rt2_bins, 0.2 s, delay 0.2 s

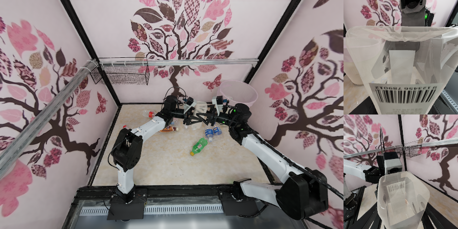R 344 -104 344, 46 89 -3, 88 -46 -15, 60. L 340 -105 302, -17 -98 -6, -98 17 11, 54. Camera -55 59 799, 64 -1 -77, -2 -100 0

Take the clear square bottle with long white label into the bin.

0 128 128 128 129 128 128 156 128 128 129 128 128 128 157
